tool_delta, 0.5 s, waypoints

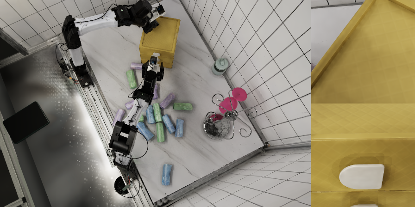R -4 1202 502, 18 37 91, 98 0 -19, 67. L 4 1155 705, 63 73 26, 38 1 -93, 0. Camera 1391, 0 97 23, 100 0 0

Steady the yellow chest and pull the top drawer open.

R520500547500501500499 L492500504500496500500
